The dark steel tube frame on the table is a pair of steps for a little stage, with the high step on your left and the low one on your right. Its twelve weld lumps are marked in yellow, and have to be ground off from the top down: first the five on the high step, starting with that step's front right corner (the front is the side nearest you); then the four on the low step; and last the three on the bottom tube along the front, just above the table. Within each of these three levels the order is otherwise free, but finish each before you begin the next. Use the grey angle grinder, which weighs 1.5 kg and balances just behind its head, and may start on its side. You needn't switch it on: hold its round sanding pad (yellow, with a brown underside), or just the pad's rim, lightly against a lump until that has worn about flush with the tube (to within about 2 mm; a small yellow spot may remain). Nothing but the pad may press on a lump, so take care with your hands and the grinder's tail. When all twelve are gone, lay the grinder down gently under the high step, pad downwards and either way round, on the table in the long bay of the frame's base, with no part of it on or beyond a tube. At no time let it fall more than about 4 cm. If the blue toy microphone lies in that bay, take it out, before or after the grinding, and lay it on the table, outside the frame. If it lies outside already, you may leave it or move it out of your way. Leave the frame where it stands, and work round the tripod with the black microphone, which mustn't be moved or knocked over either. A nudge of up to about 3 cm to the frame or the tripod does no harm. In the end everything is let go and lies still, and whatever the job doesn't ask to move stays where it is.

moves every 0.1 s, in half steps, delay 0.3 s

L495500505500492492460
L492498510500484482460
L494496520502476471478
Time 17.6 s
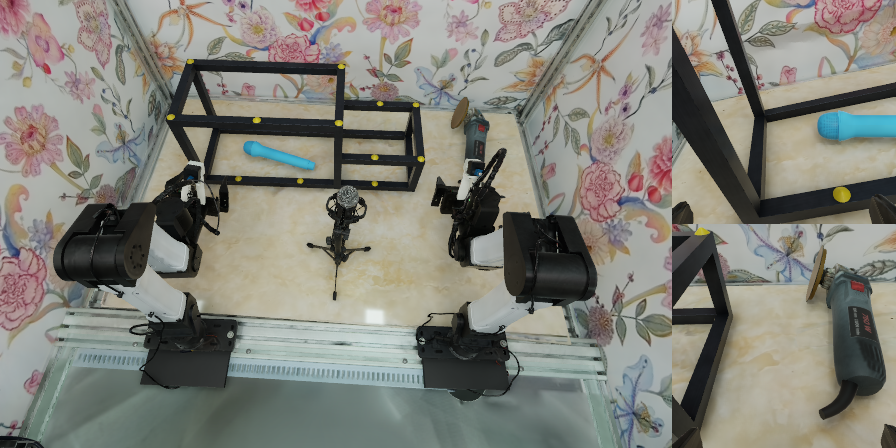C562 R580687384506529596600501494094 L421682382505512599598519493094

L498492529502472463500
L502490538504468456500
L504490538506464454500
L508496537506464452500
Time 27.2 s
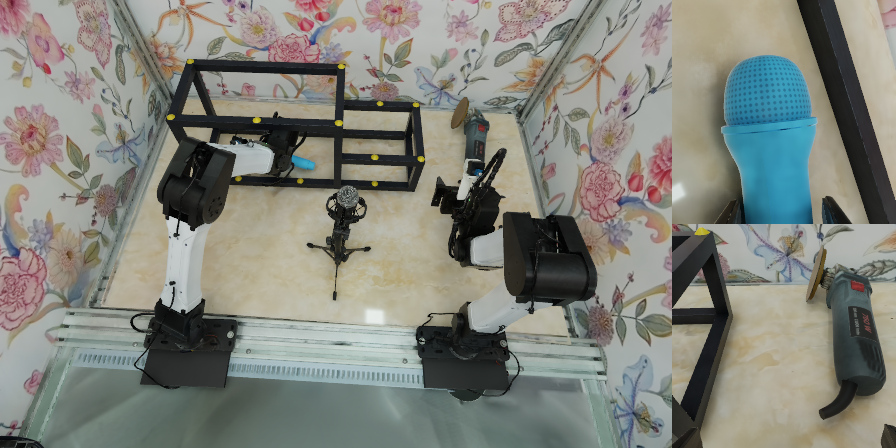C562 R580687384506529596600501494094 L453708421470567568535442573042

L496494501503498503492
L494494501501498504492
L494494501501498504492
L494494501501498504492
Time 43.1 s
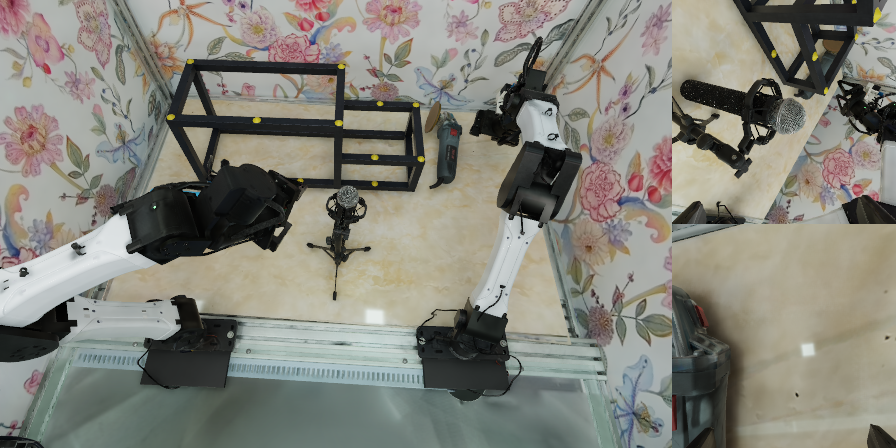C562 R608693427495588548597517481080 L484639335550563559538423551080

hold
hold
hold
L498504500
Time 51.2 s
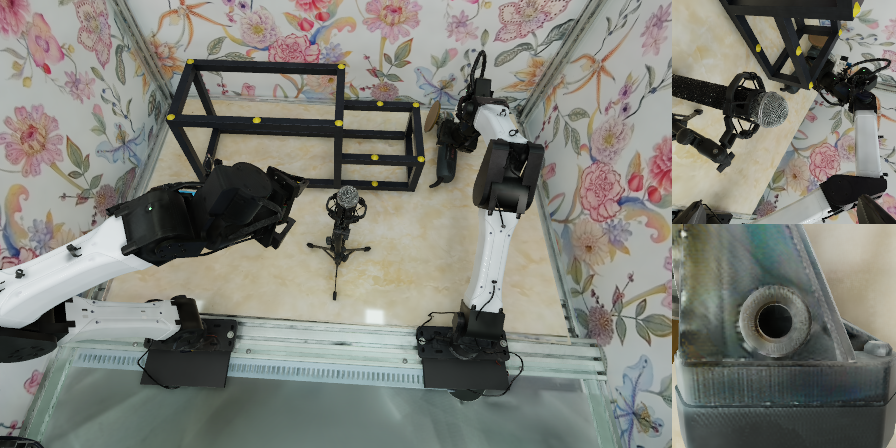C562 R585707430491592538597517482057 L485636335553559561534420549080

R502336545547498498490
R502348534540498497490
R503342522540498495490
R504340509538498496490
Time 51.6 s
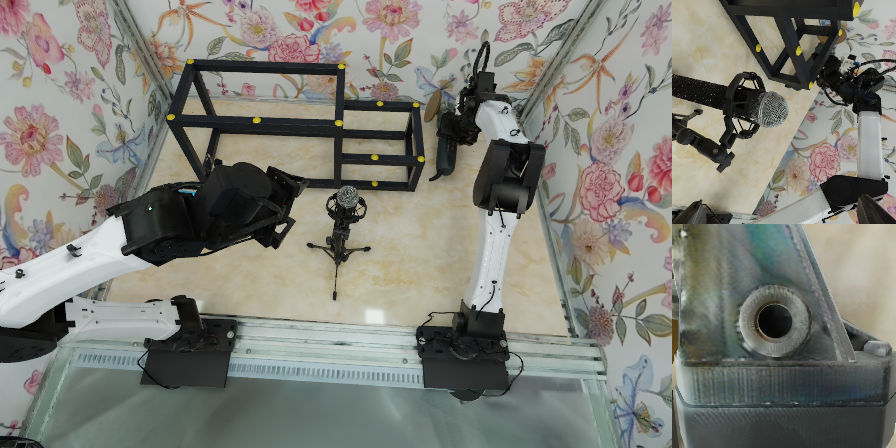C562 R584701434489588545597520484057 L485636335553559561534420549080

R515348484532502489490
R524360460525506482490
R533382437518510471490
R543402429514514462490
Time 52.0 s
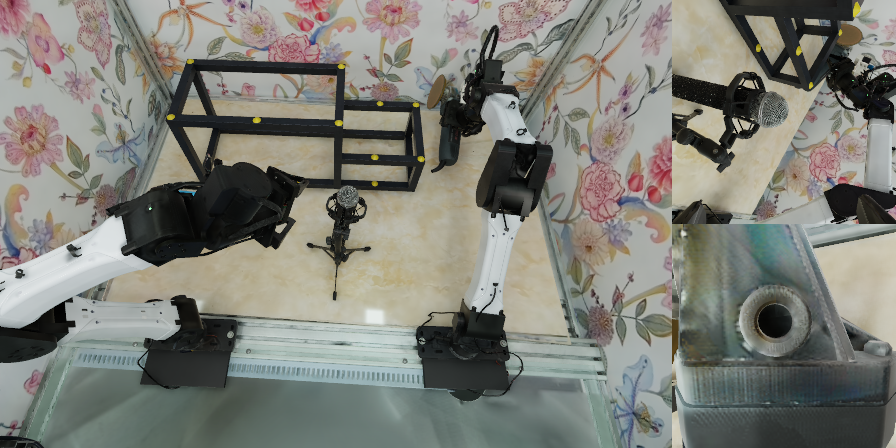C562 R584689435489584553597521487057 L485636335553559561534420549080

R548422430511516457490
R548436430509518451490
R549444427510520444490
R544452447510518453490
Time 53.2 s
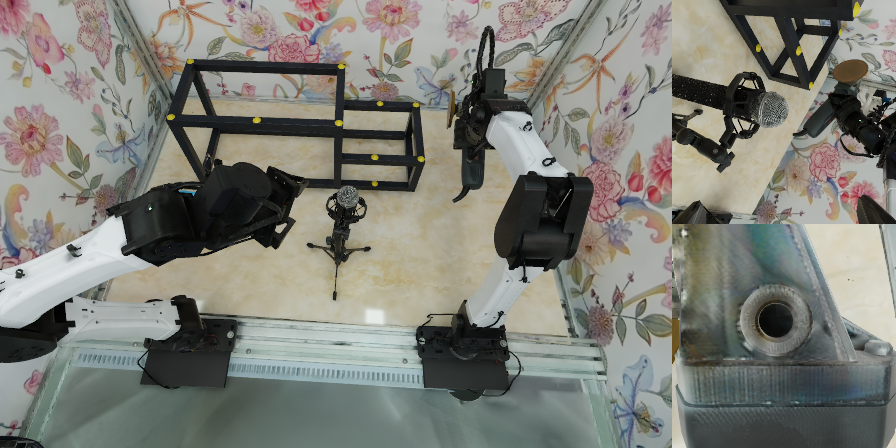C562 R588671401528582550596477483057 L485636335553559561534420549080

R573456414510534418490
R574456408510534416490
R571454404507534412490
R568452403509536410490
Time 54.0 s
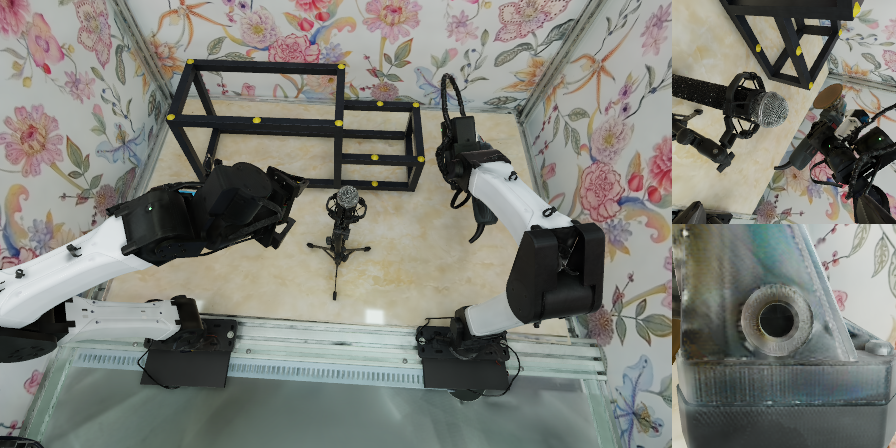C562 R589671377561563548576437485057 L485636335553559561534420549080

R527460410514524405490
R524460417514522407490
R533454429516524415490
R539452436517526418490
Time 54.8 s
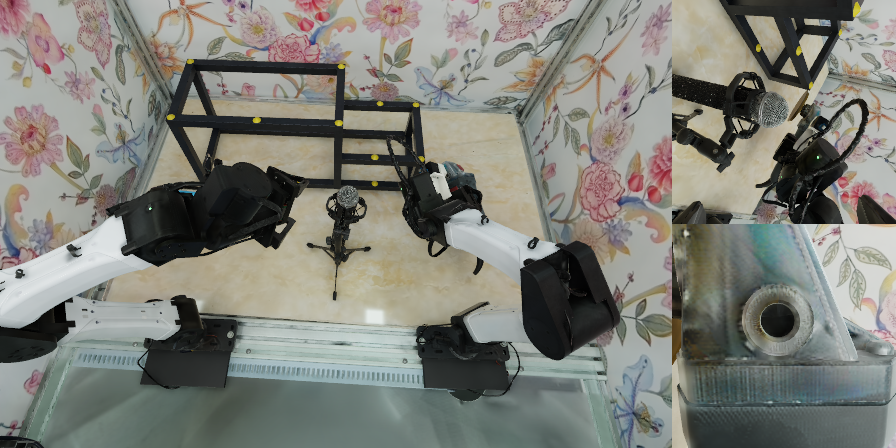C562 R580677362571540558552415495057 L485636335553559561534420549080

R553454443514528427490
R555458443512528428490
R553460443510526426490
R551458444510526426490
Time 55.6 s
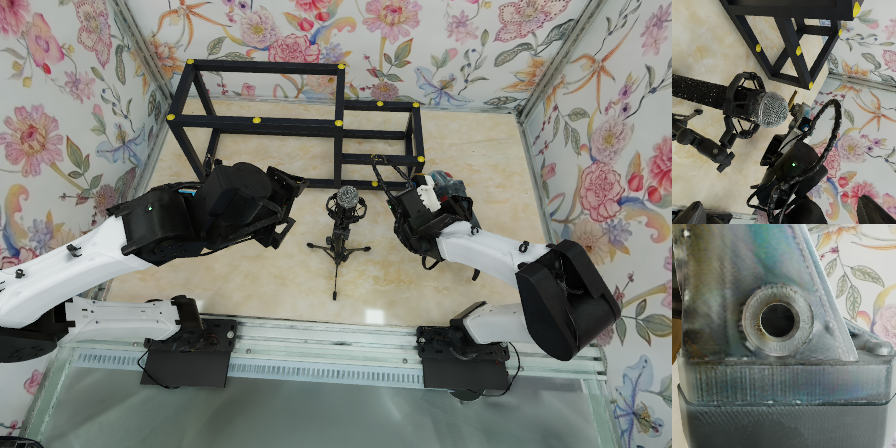C562 R576680360569535564547411498057 L485636335553559561534420549080

R563444453512530428490
R561442453514528427490
R560440456515528429490
R555434461518526434490
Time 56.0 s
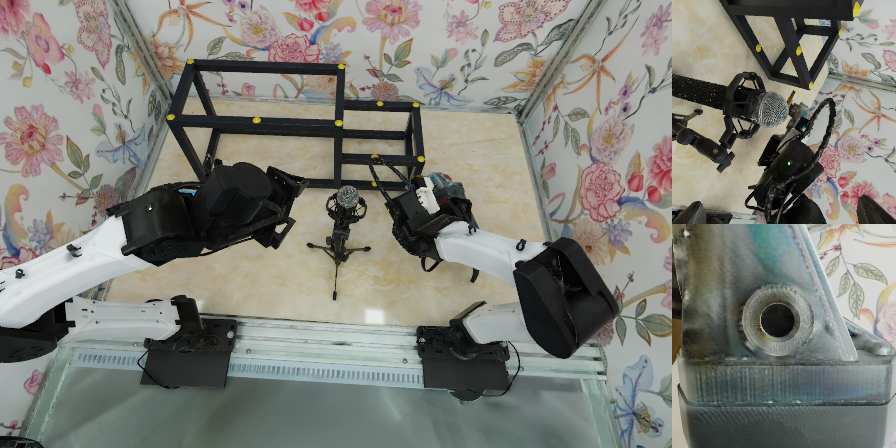C562 R576681359569535563547412498057 L485636335553559561534420549080

R545420472524526441490
R537410482529524448490
R533410484533524454490
R529412485529522457490
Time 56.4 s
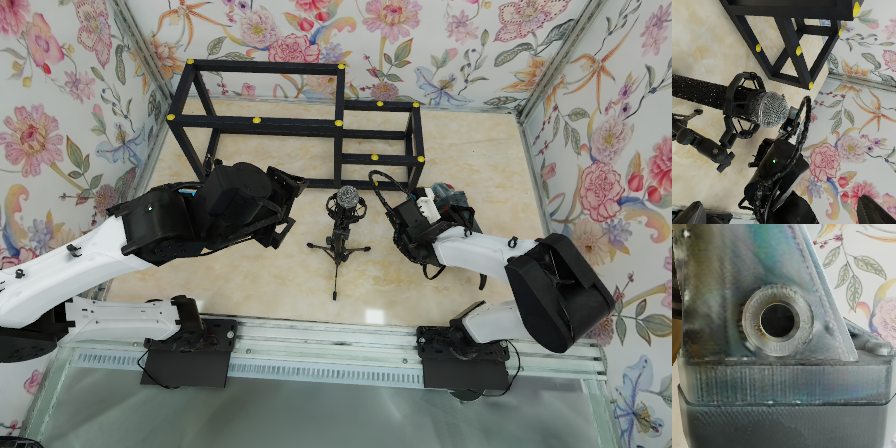C562 R579685355573532561537407505057 L485636335553559561534420549080

R528416486528520459490
R524422487526518461490
R524428487524516462490
R525430484522514462490
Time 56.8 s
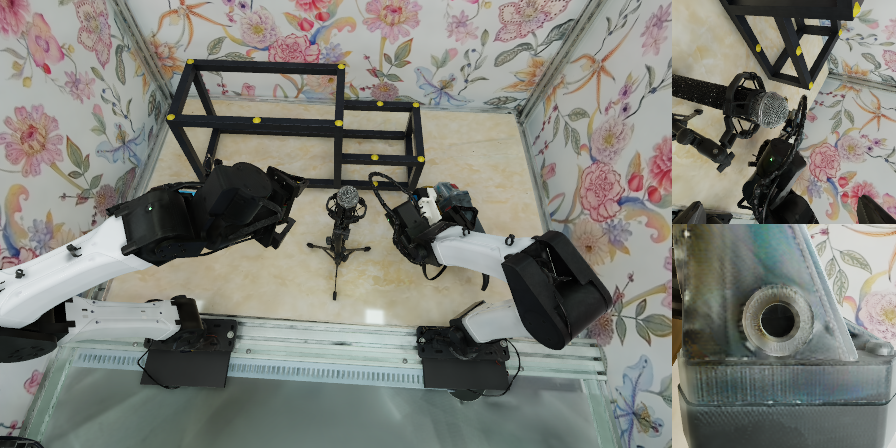C562 R580683355576527559533406501057 L485636335553559561534420549080

R524432487522514460490
R524432487522514462490
R525432484525516464490
R525434484525516464490
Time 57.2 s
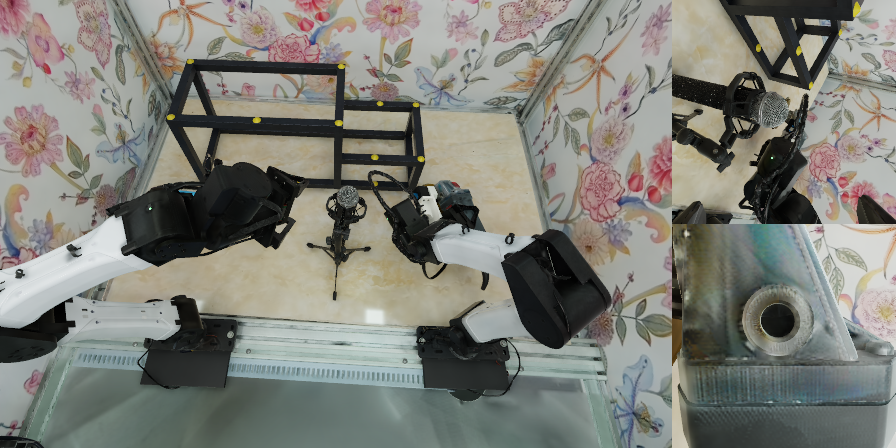C562 R580682355577526559533405500057 L485636335553559561534420549080

R525434482525516464490
R525434484525516464490
R525434484525516464490
R525434484522516462490
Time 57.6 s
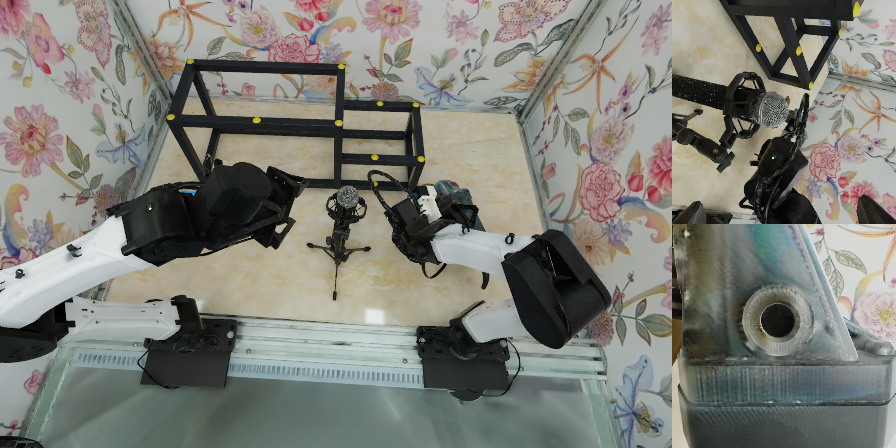C562 R580682355576526559532405500057 L485636335553559561534420549080

R525432484522516462490
R500500500500500500490
R500500500
hold
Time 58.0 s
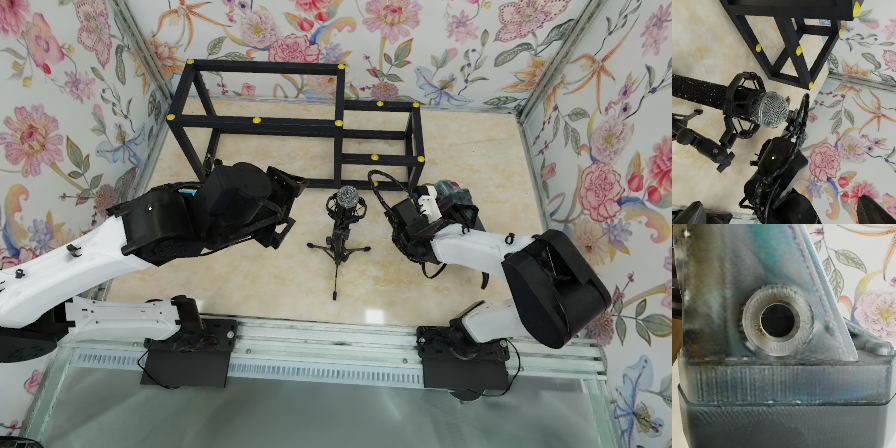C562 R580682355577526559533405500057 L485636335553559561534420549080

hold
hold
hold
hold
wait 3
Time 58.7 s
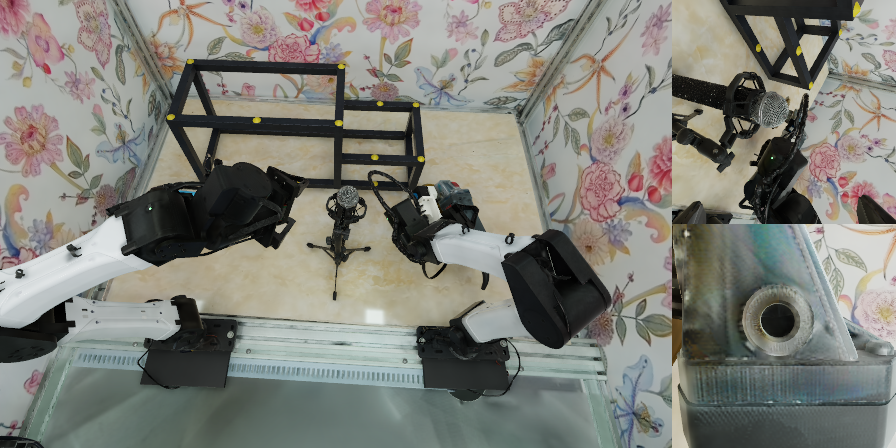C562 R580682355577526559533405500057 L485636335553559561534420549080

hold
hold
R502490498509500494490
R502480498518498490490
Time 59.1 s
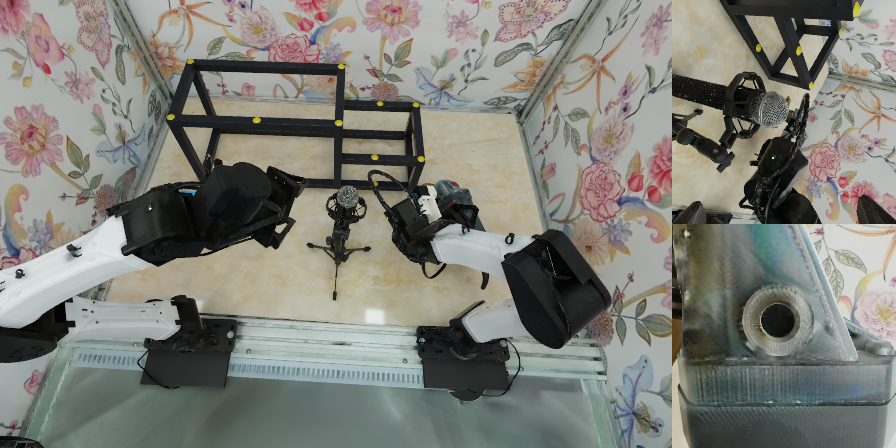C562 R580682355576526559533405500057 L485636335553559561534420549080

R496484493522492487490
R489484488524488487490
R476482493526484488490
R465478500527482492490
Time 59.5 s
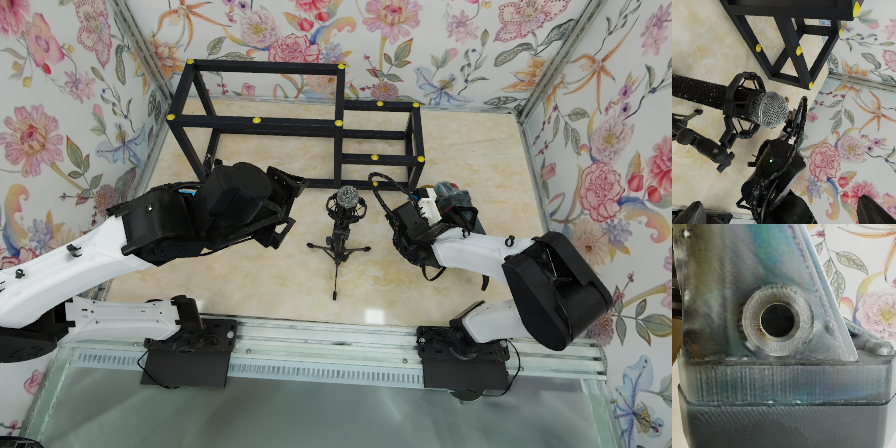C562 R580683354575525561532405500057 L485636335553559561534420549080

R451470511530480497490
R445466519531480503490
R444466523531482509490
R444474525527482512490
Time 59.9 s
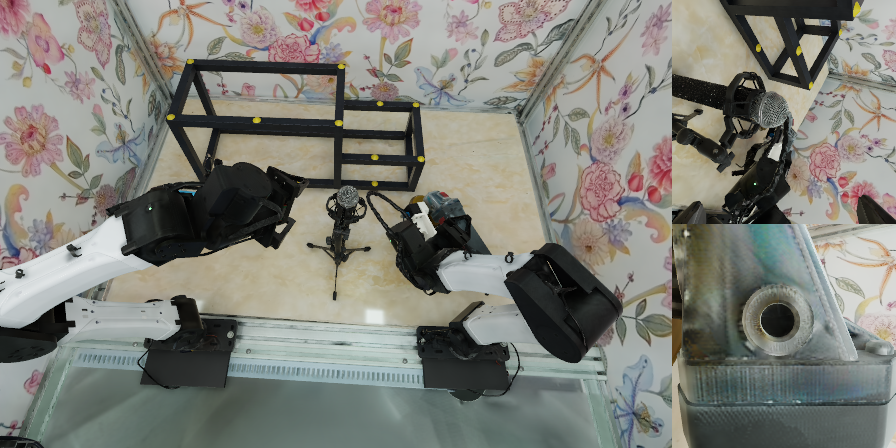C562 R576687352566521572527404502057 L485636335553559561534420549080

R455490520521486512490
R465504516517488513490
R478508513515494511490
R484510510513496513490
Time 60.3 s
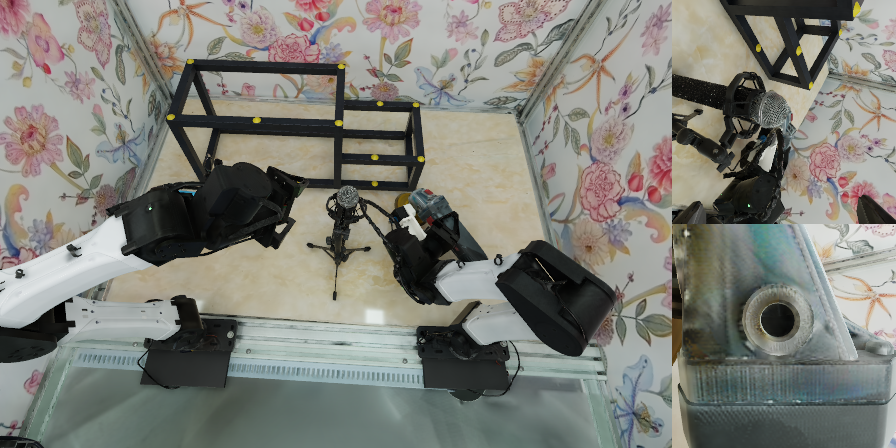C562 R568685353557514581526403499057 L485636335553559561534420549080

R488506509514498515490
R488506509514498515490
R490510508514498515490
R489514507514498515490
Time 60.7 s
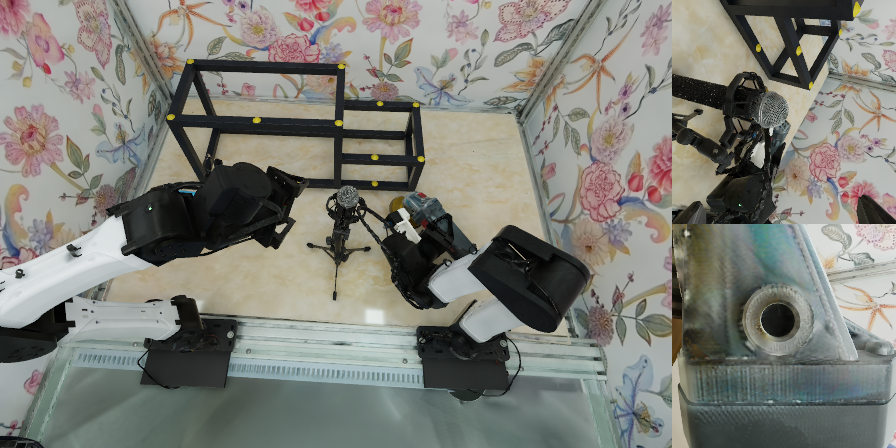C562 R567689354555513582524403500057 L485636335553559561534420549080

R491514506512496516490
R491512506512496516490
R493510504512496516490
R495514503511498514490
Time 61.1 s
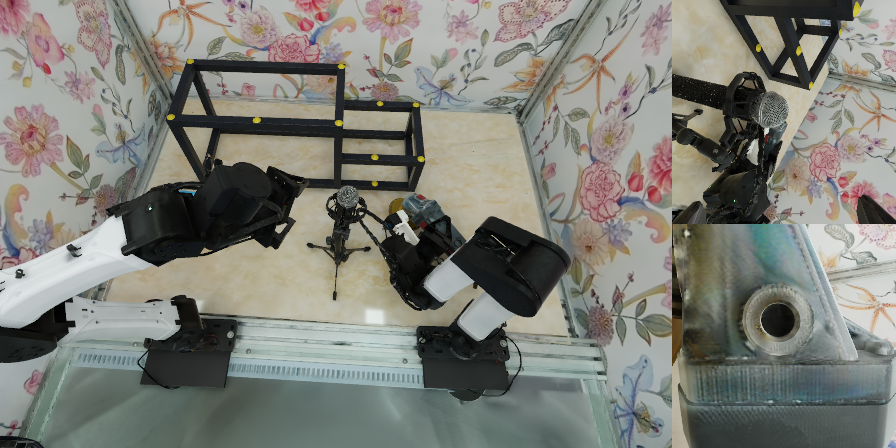C562 R567691354556513582523403499057 L485636335553559561534420549080

R496516501508498510490
R498516500506500507490
R500510500506500507490
R500510500507502505490
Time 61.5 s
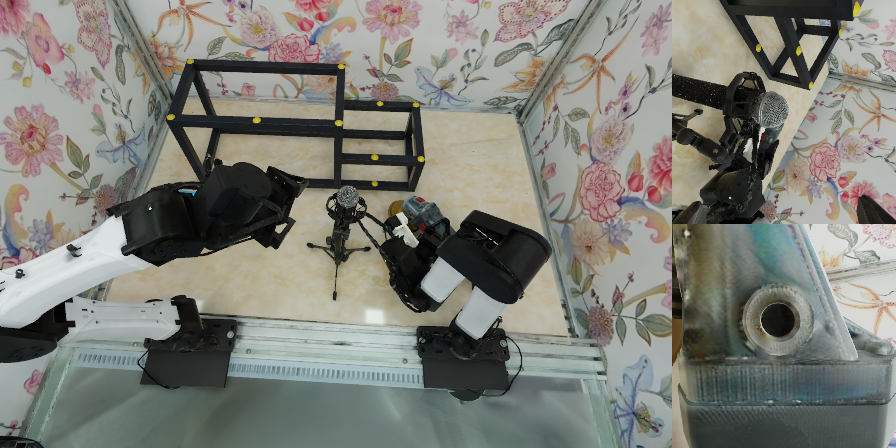C562 R567694354556513582523403499057 L485636335553559561534420549080

R500512500505502505490
R500514500505502503490
R497514503
R495512503501498506490
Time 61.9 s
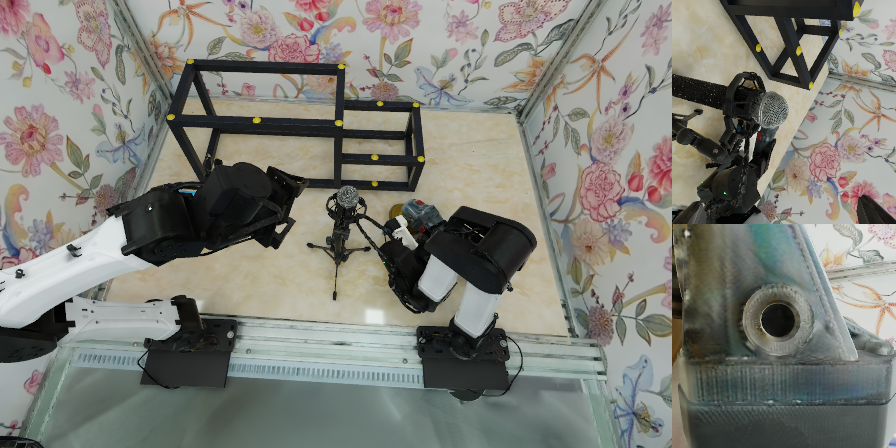C562 R567696353557512581520402500057 L485636335553559561534420549080

R493512504500494508490
R491512504500494508490
R491512504500494508490
R491512504500494508490
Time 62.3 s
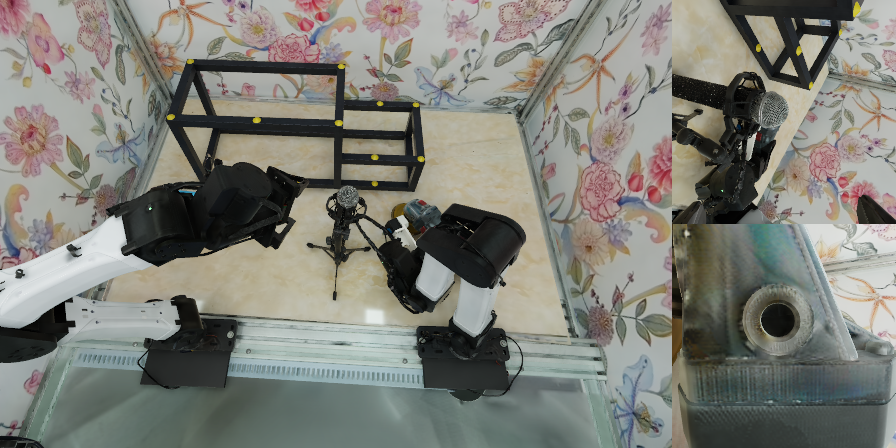C562 R568696353560510580518402498057 L485636335553559561534420549080

R491512504500494508490
R491512504500494508490
R493512504500494508490
R493512504500494508490
R493512504500494508490
R493512504500494508490
R493512504500494508490
R493510504498492509490
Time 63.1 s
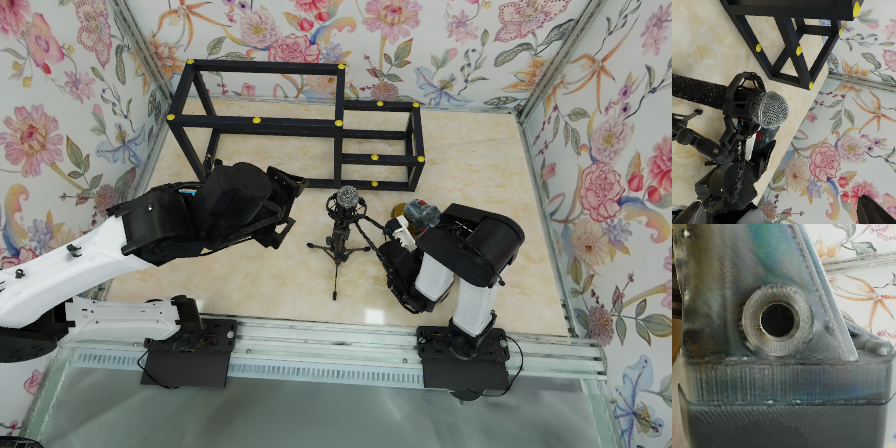C562 R568696353560509580518402498057 L485636335553559561534420549080

R493510506498492509490
R493510504497492507490
R493510504497494507490
R493510504497494505490
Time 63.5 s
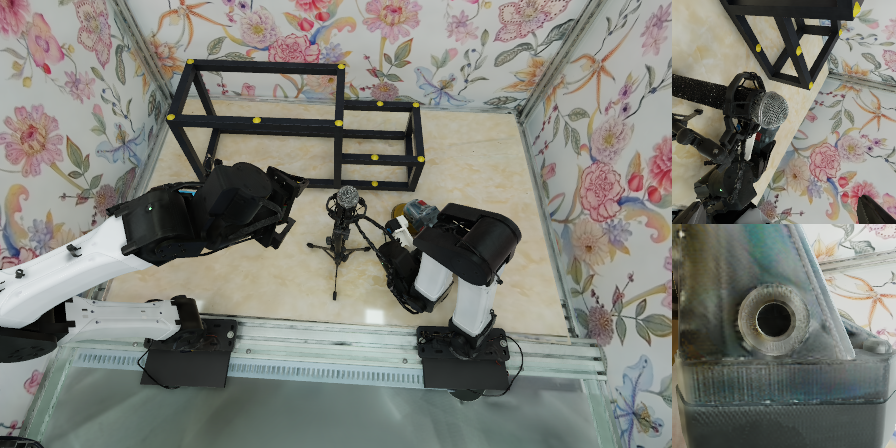C562 R568696353560509579519402497057 L485636335553559561534420549080

R495508503497494503490
R495508503497494503490
R495508503496496501490
R495508503496496499490
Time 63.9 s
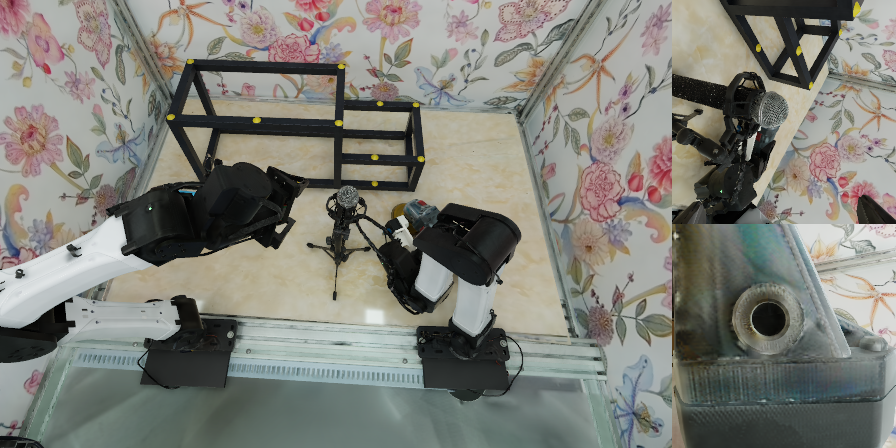C562 R568696353560509580520402496057 L485636335553559561534420549080

R495508503496496499490
R497508503496496499490
R497508503494496499490
R497508503493496497490
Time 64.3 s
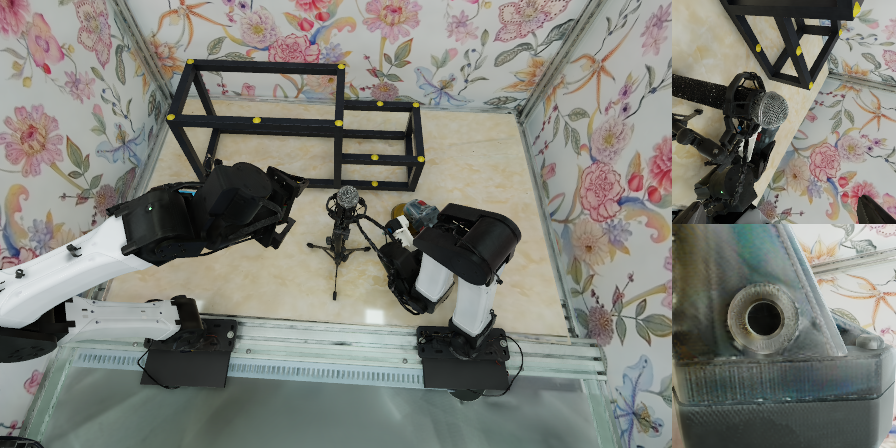C562 R568696353559509580522403495057 L485636335553559561534420549080

R497508503493496497490
R495508503493496497490
R496514501496498499490
R496518501498498500490
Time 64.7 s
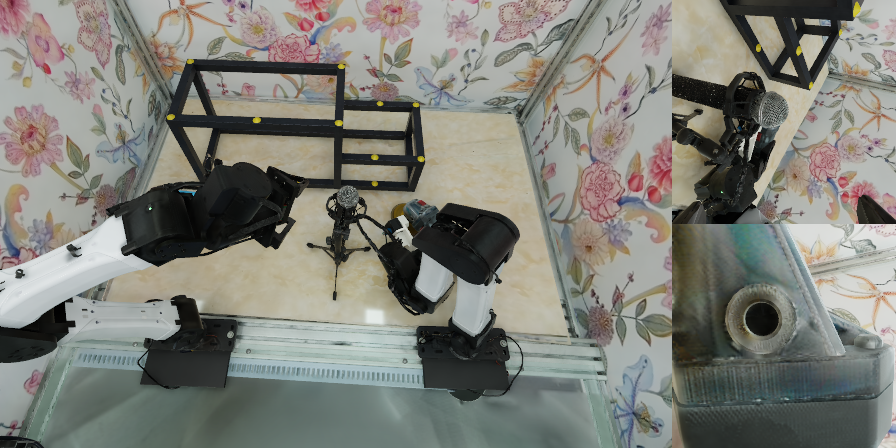C562 R568696353559509580522403495057 L485636335553559561534420549080

R496522501500500500490
R498522500500500500516
R498520500498498500517
R498520500497496503515
R500500500500500500500
R500500500500500500500
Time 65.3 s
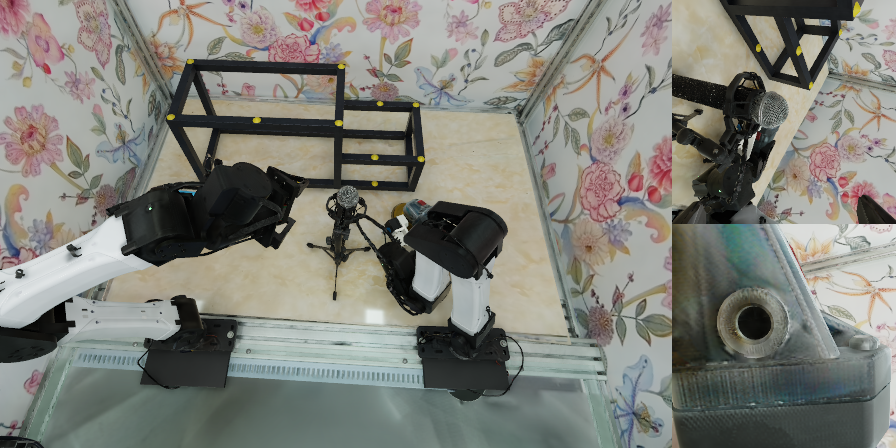C562 R567697354560507580525404490063 L485636335553559561534420549080

R503500497497502495500
R505502497496502493500
R507502494493504487500
R507500494493504487500
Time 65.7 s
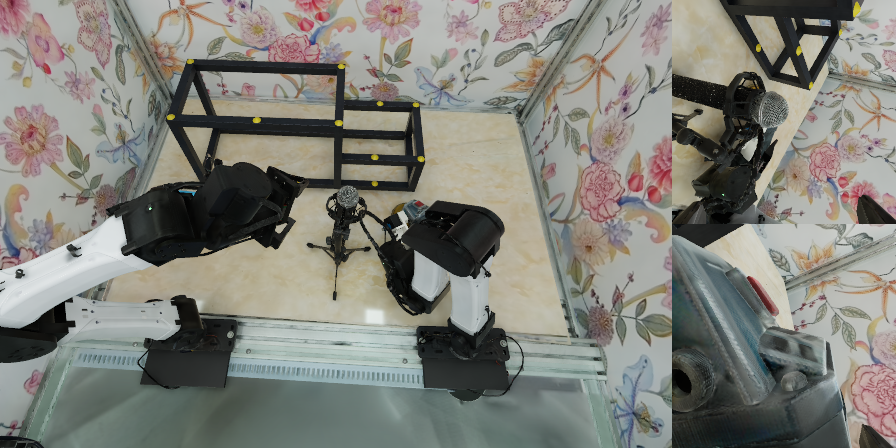C562 R565696355556509582539409483071 L485636335553559561534420549080

R507500494496504491500
R505500497496502493500
R505500497496502491500
R509500494493504487500
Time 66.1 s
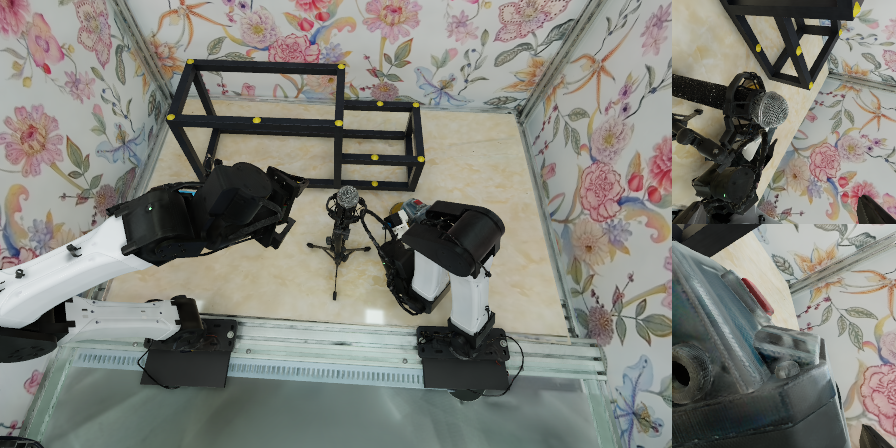C562 R564696356555509583543412481072 L485636335553559561534420549080

R512500491492506483500
R516498490491508479500
R516498490491508479500
R516498490491508479500
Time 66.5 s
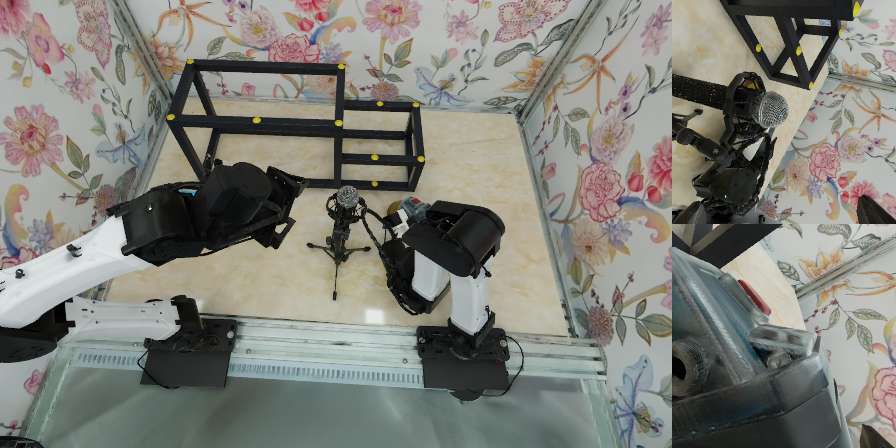C562 R563696357552511585549415481072 L485636335553559561534420549080

R514500491491508479500
R514500491492508481500
R516500490492508483500
R516500488495508485500
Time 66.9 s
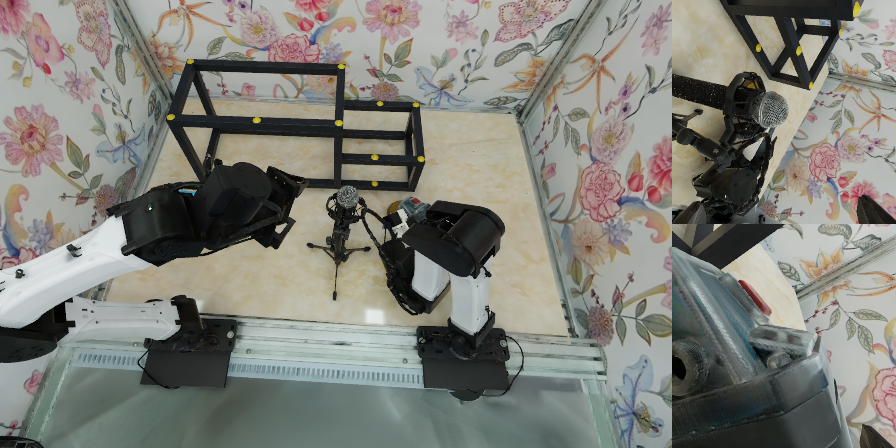C562 R563696357552511585548414481072 L485636335553559561534420549080

R516500488495508487500
R516500488495508489500
R514500491498506492500
R512500491499504494500
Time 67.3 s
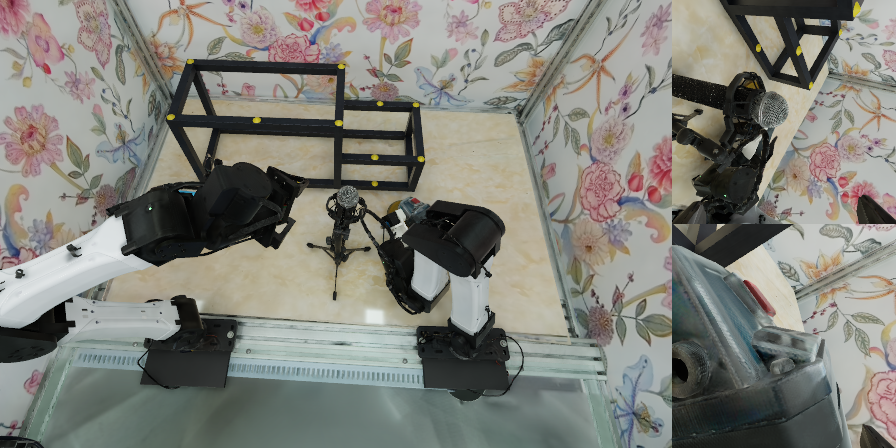C562 R563696357552510585545412483072 L485636335553559561534420549080

R507500494
R503500497
hold
hold
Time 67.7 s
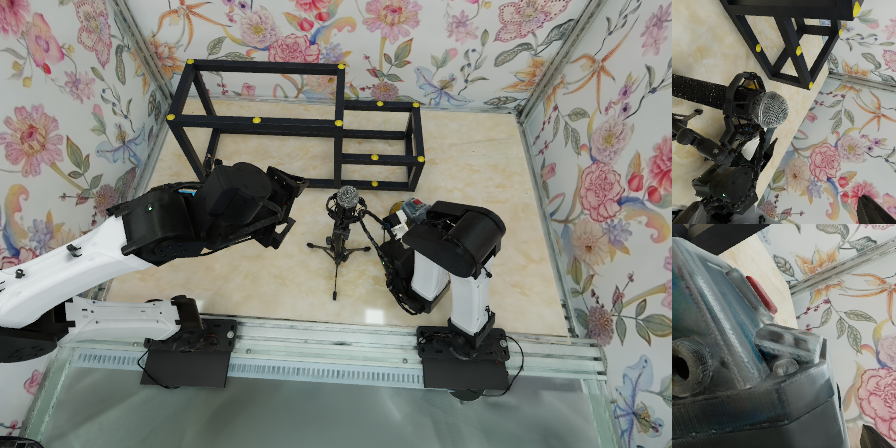C562 R564696356555509583540410483072 L485636335553559561534420549080

hold
hold
hold
hold
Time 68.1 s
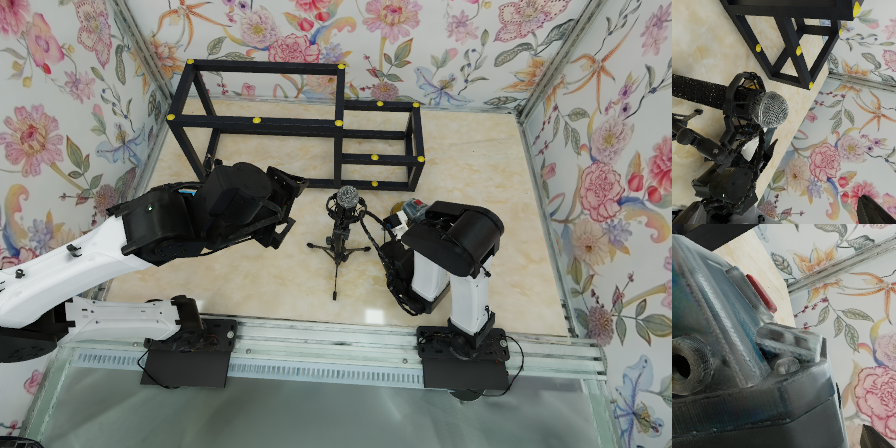C562 R565696355555509583539410483072 L485636335553559561534420549080

R498504500498500500500
R500506498496498499500
R499508496
R499508496492496502500
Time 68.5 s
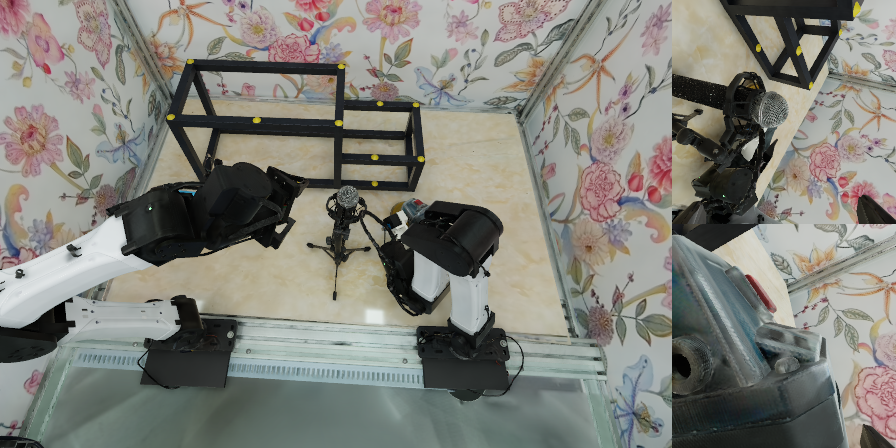C562 R565696355555509583540410483072 L485636335553559561534420549080

R499508494492496502500
R497510495490494502500
R493508495493494504509
R491506498491492506509
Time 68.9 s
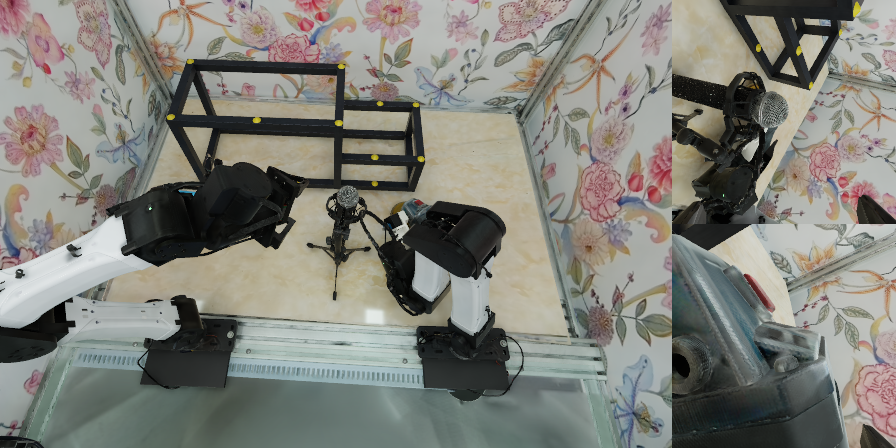C562 R565696355556509582540410483072 L485636335553559561534420549080

R487508497492490508506
R483514498490488508500
R481512498490486508500
R482512500488486511500
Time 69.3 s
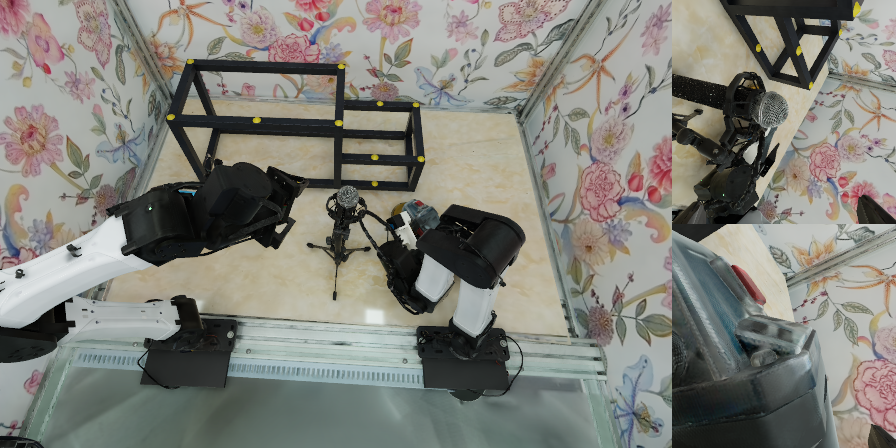C562 R566696354557510582541410483081 L485636335553559561534420549080

R478512501488484511500
R478512501489484513500
R477510499489484513500
R477510499489484513500
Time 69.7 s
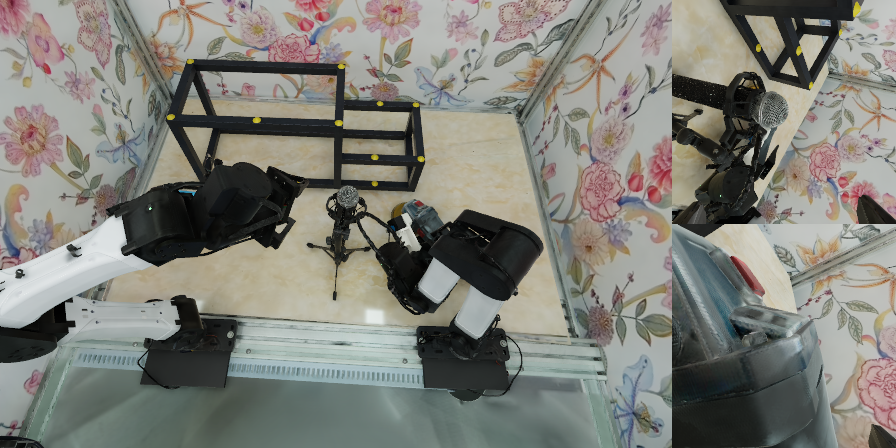C562 R566696352555513582543411485081 L485636335553559561534420549080

R475510497489484515500
R477508497489486515500
R477508497489484515500
R477508497487484515500
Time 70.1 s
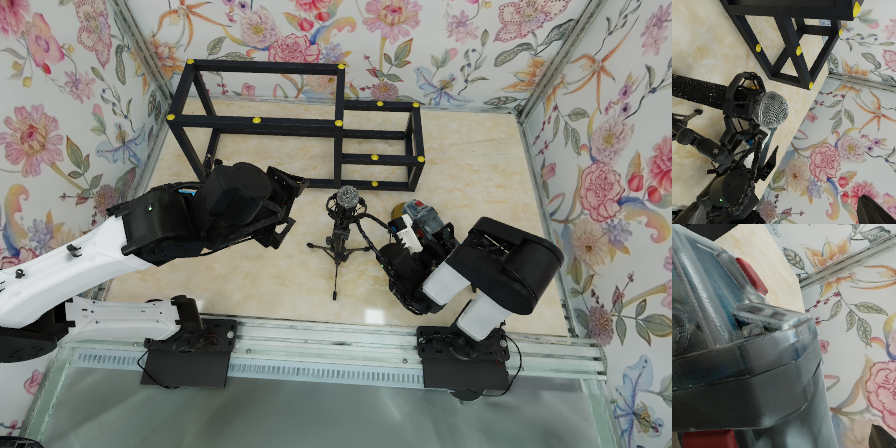C562 R565695351552517584547412488081 L485636335553559561534420549080

R476506495489484515500
R476506493489486517500
R475504491489486517500
R477504491489486517500
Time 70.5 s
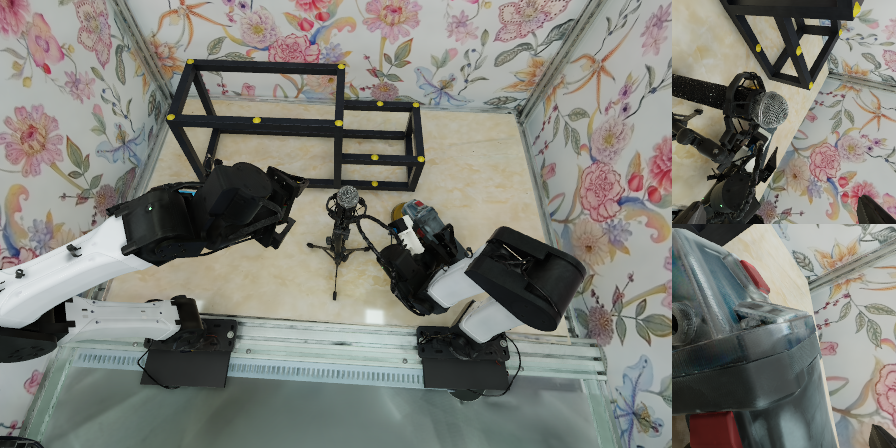C562 R565695350548521585551414492081 L485636335553559561534420549080

R477502491489486515500
R479500488490486512500
R479500486490486512500
R478500484492488512500
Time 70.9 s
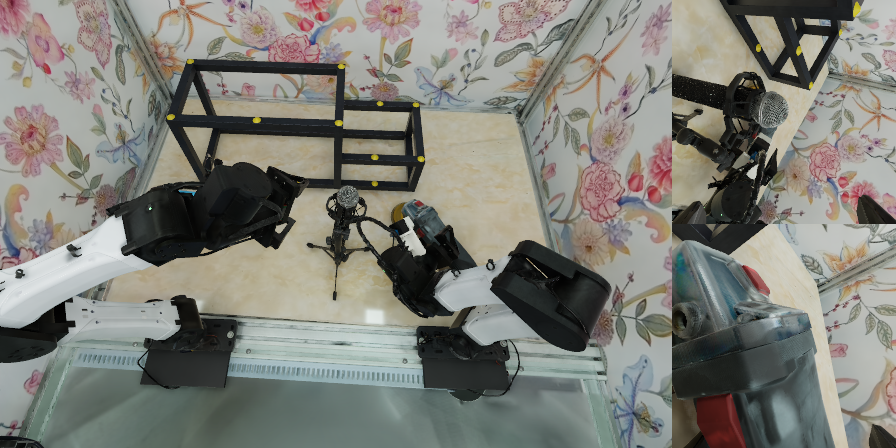C562 R563694349544524586556417495081 L485636335553559561534420549080

R477498481494488510500
R479496478495490507500
R479492480495492507500
R480486484497494507500
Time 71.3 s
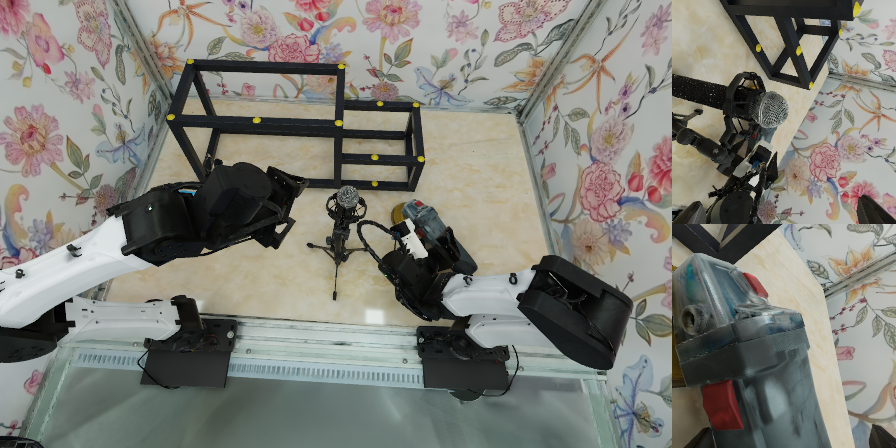C562 R562693346539526588560420497081 L485636335553559561534420549080

R482486485497496505500
R484488485
R487488487
R489486486495500505500
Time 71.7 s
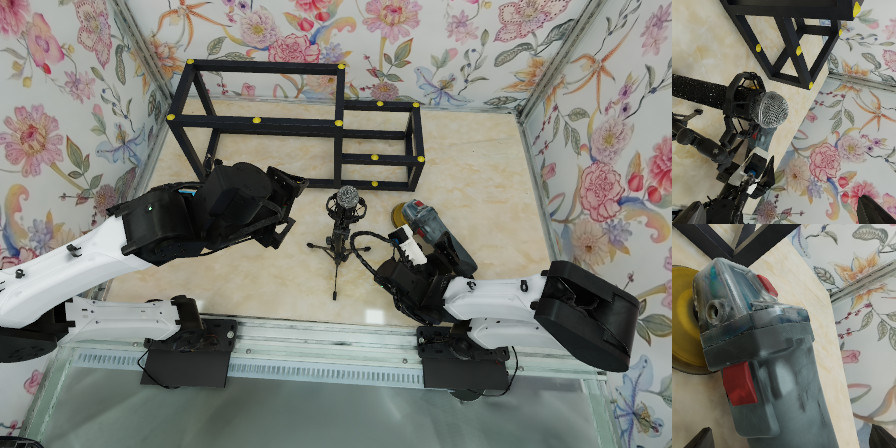C562 R560692343535527590562421499081 L485636335553559561534420549080

R495472495494508512500
R499456504496516519500
R504442518496524528500
R512438526495530534500
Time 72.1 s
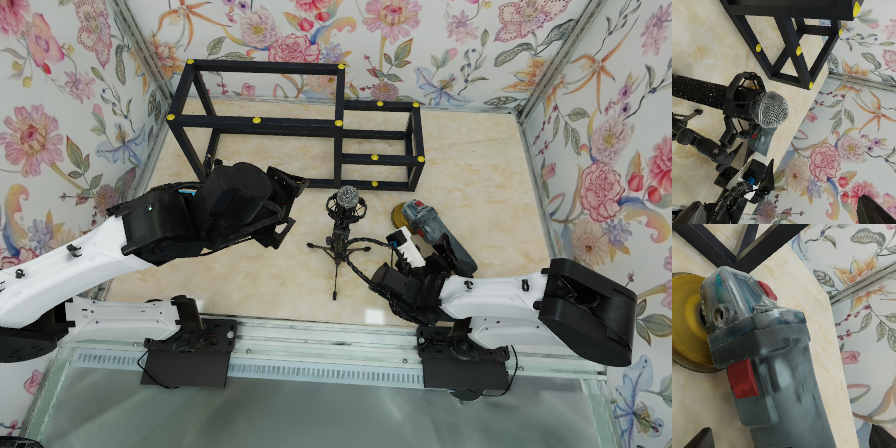C562 R558690341535527590563422499081 L485636335553559561534420549080

R520442534494530538500
R521446538493528541500
R524452542493526543500
R525454546493524543500
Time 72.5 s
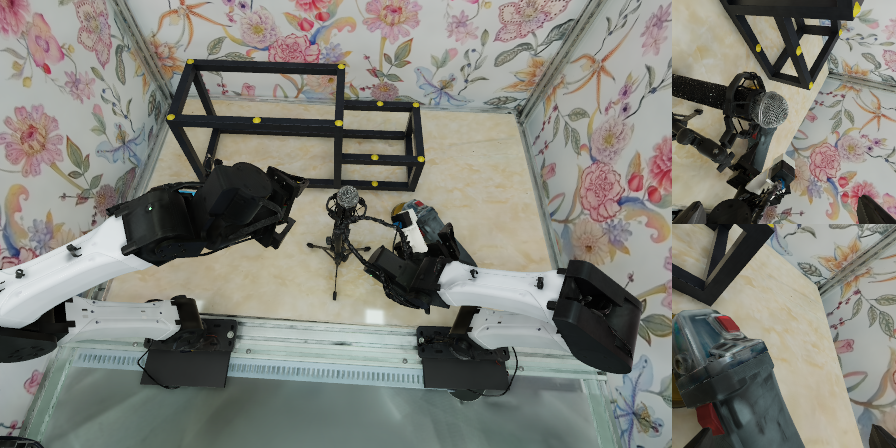C562 R559680345543528586572432486081 L485636335553559561534420549080

R528460551494522544500 L520494506505500495500
R531462555494520544500 L539486512512498491500
R515474542493510534500 L540486514512498491500
R512476544495506534500 L556490514515498493500
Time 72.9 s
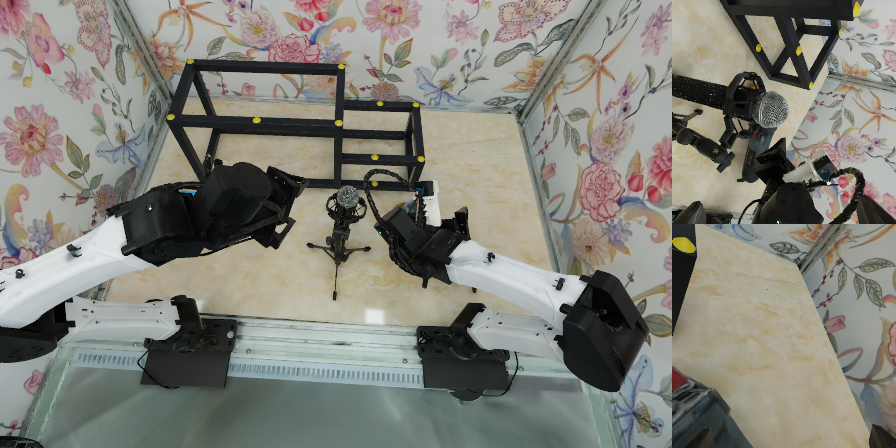C562 R566671353554535576578447468081 L485636335553559561534420549080

R519476549498506535500 L569494513517496492500
R522472551500506535500 L570496511517498492500
R524468554504506536500 L576498508519496492500
R522470554506502536500 L577496507520496489500
